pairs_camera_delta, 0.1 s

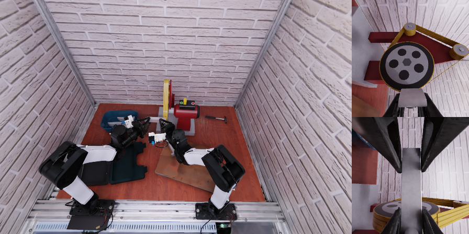R -80 30 852, -53 -65 54, 3 -65 -76, 27. L -154 23 855, 62 -59 52, 3 -64 -77, 27. Camera 887, 3 -65 -76

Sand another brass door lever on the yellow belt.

R: rotation rx=-0.1 ry=+0.1 rz=-0.1 grip=-27 | L: rotation rx=+0.0 ry=+0.1 rz=+0.0 grip=-2
